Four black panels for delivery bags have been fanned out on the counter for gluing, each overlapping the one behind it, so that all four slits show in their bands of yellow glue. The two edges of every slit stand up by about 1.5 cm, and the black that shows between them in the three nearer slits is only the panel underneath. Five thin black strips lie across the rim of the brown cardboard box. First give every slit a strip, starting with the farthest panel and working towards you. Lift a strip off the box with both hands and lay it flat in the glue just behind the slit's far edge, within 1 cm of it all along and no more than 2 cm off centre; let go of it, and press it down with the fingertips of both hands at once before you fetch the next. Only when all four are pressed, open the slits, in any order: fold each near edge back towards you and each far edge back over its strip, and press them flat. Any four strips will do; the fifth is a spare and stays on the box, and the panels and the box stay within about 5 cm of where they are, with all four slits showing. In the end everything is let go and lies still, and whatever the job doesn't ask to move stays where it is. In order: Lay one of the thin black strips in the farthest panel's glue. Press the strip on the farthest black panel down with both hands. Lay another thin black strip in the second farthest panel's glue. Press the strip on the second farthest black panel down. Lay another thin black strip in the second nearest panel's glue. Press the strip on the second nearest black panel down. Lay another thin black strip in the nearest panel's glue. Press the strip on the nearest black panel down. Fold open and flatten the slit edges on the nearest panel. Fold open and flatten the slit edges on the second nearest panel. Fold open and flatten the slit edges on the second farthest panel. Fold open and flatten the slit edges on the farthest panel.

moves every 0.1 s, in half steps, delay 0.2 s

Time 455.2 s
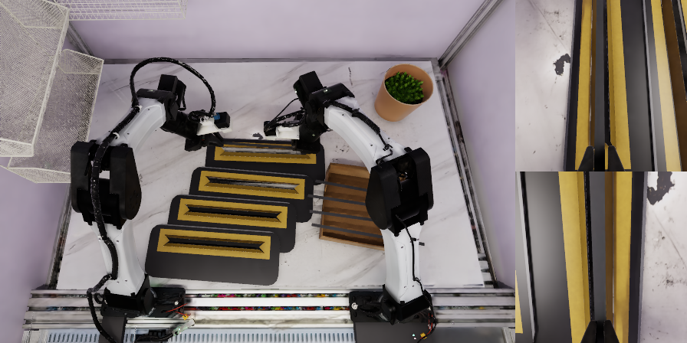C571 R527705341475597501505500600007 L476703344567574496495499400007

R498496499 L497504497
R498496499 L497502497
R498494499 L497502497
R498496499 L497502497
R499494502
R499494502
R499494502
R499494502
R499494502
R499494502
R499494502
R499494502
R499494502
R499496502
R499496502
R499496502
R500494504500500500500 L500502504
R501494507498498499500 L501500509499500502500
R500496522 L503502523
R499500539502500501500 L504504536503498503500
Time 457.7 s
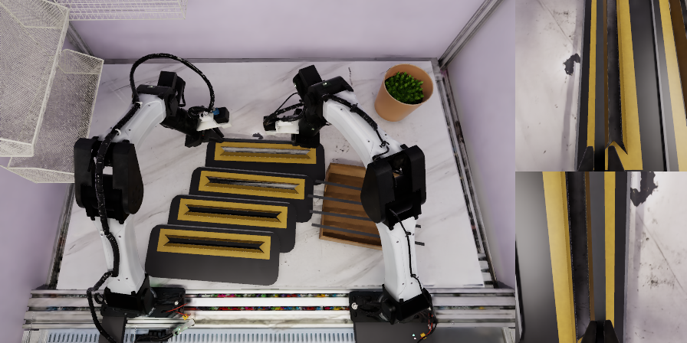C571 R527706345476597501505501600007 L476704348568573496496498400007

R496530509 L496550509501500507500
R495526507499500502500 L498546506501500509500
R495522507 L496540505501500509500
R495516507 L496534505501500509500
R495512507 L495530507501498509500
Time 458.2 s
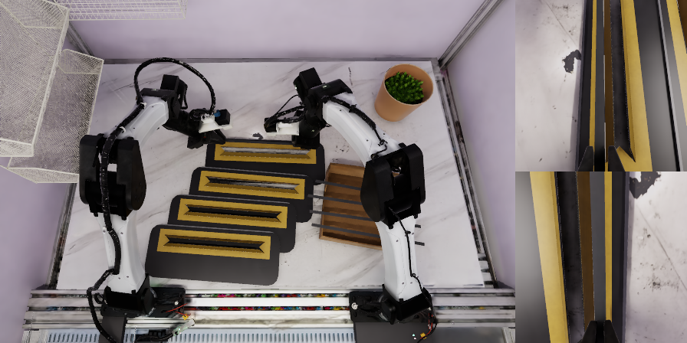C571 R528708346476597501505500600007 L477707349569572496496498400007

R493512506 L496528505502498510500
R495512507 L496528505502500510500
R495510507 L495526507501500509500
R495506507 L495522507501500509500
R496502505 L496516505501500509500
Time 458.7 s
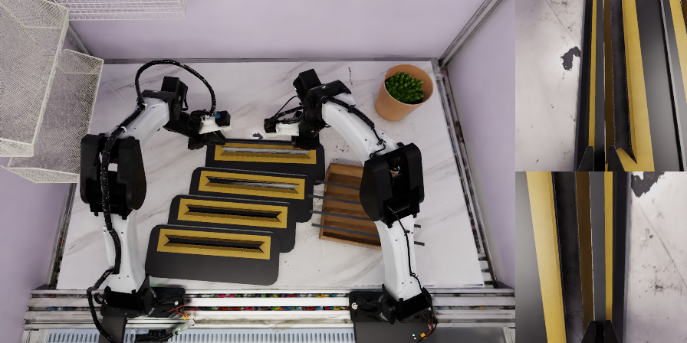C571 R528710346476597501505500600007 L477709349569572496496498400007

R496496505 L496508505501500507500
R496494505 L498504504501500507500
R497494503
R497494501
R498494499
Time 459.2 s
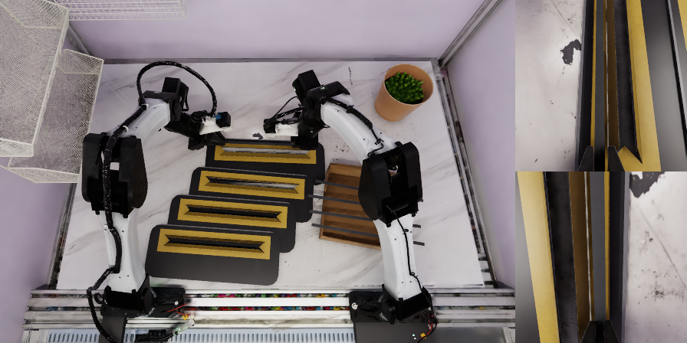C571 R527711347475597501505500600007 L476711349567574496496498400007

R498494499
R500494500
R500494500
R500494500
R498496499
R498496499
hold
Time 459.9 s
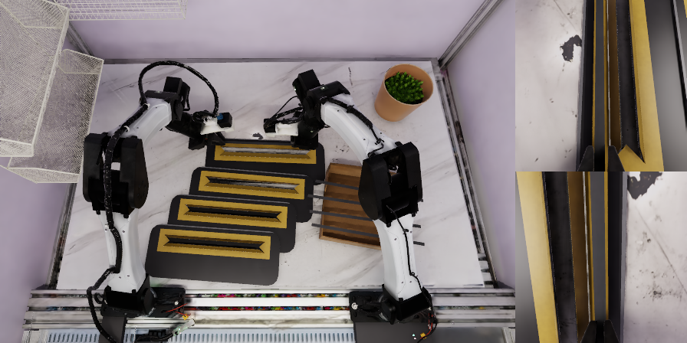C571 R527711347475597501505500600007 L476712349566575496496498400007

hold
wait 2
R500498500500500500514 L500498500501500498514
R500498500500500500505
R503502497 L501494503
R509510489496500494495 L503492503502500496494
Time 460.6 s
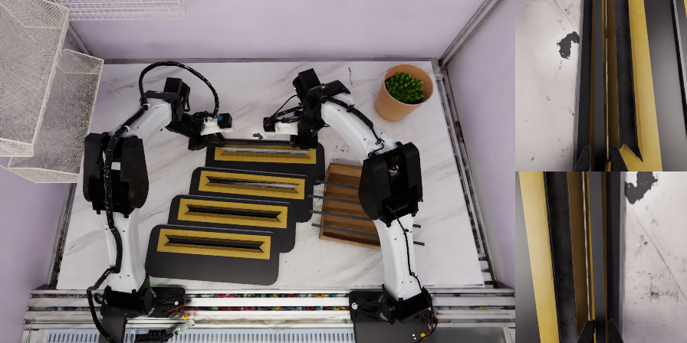C571 R526709348472596503505499600016 L476712349565576495496497400019

R512510488496500494500 L503492503502500496495
R512510488496500494500 L503492503502500496494
R512510488496500494500 L504492506
R510506491 L504490506
R507502494 L504492506
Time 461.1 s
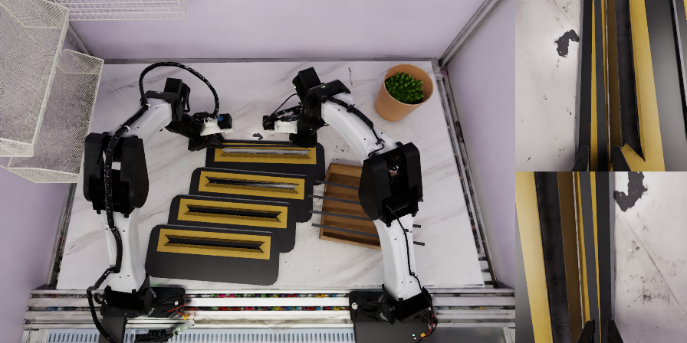C571 R526710348473596502505499600011 L476713348565576495496496400012

R505500498 L504492506
L504492506
L504492506
L502492505
L502494505
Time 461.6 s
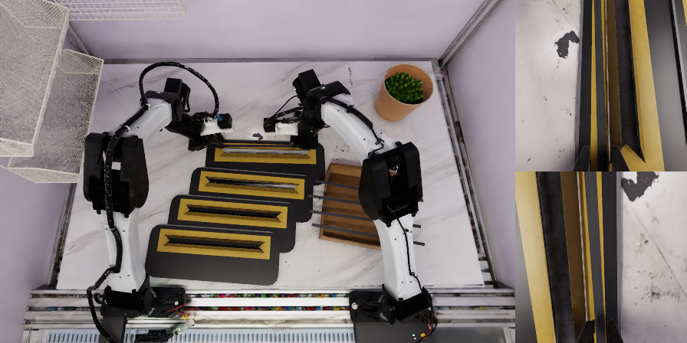C571 R527711347475597502505500600011 L476712348565576495496496400012

L502494505
R497496501 L500496504
L500496504
R499496502 L499496502
hold
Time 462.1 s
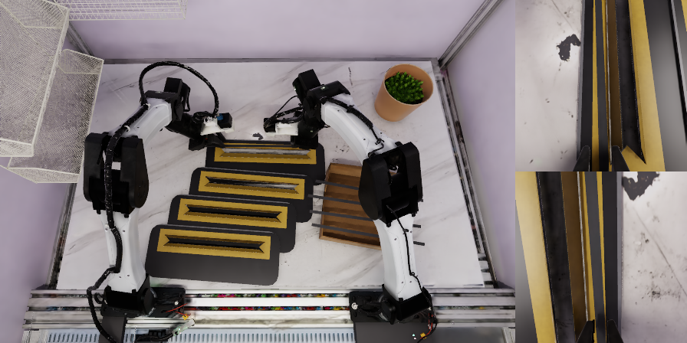C571 R527711347475597501505500600011 L476712349566575495496497400012

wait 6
R497498501502500501489 L500498500502500501488
R497498501502500501489 L500498500502500501488
hold
hold
R500504500
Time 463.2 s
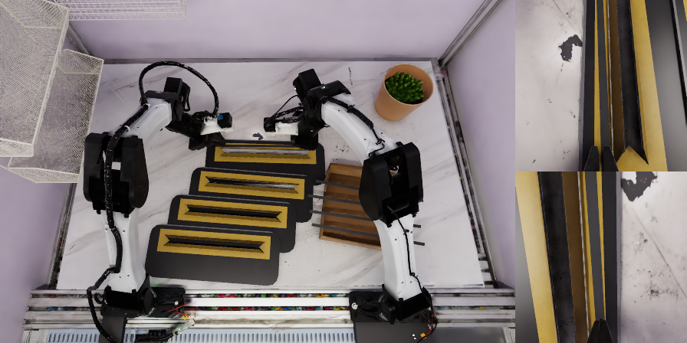C571 R527710347475597502505499600000 L476712349566575496496498400000

R500506500
R498508499
R500510500 L498500495
R501512498 L499500493
R502514494 L498502490
R502514494 L498502495
R502512496 L499504497
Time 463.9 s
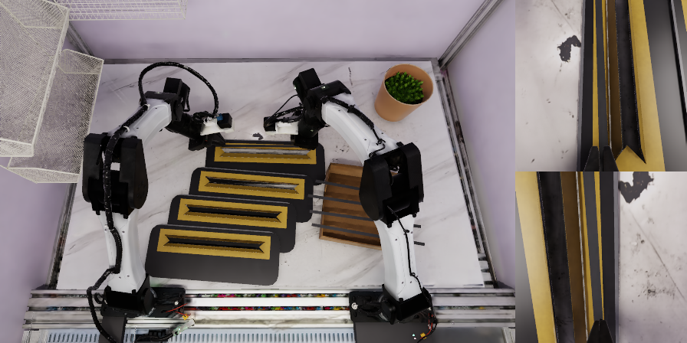C571 R527710347474597502505499600000 L476712348566575496496498400000

R500506500
R500506500 L500504500
R501506498 L500504500
R501506498 L500504500
R501508498 L498506499
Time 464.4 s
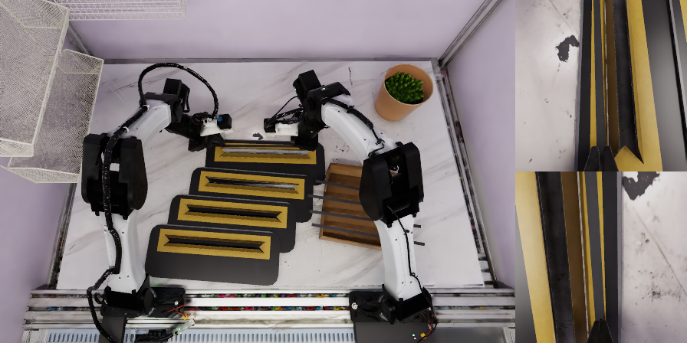C571 R527711347474597502505499600000 L476712348566575496496498400000

R501510498 L498510499
R502514496 L499514497
R502518494496500498500 L498516495497498501500
R504530491492500499500 L498528490493500501500
R505540487490500498500 L497536486491500501500
R507548483488500497500 L497540486488500502500
R507556479486500496500 L497548481487500501500
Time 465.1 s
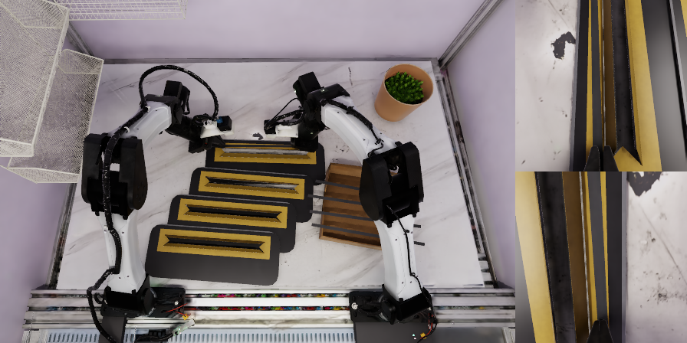C571 R527712346475597502505500600000 L476713347566575496496498400000

R508554482487500495500 L496546483487500501500
R509552480487500495500 L497546481486500503500
R509552480485500494500 L499546482486500503500
R509552480485500494500 L499546482487500501500
R509552480487500495500 L496546483487500501500
R508552482487500495500 L496546483486500503500
R508552482487500495500 L496544483488500503500
R506552481487500495500 L496544483487500505500
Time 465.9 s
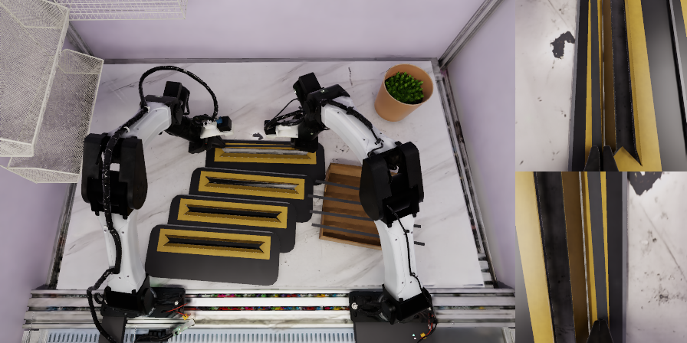C571 R527713346474597502505500600000 L476713347567574496496497400000

R508552482487500495500 L496544483487500505500
R508552482487500495500 L496544483487500505500
R506538485489500495507 L496544483487500505507
R504526491493500497500 L496544483487500505500
R500504500498500499500 L496544483489500506500
R496484509504500502500 L496544483491500507500
R495482511 L496544483490502509500
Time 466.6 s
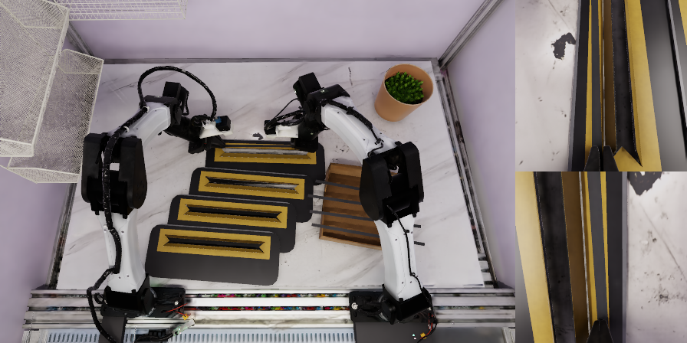C571 R527713346474597502505500600000 L476713347568573496497497400000

R495480511506500502500 L496544483490500509500
R495482511506500502514 L496544483490502509500
R497486507504500502513 L496544483490502509500
R497486507504500502508 L496544483490502509500
R497486507 L496544483490500509500
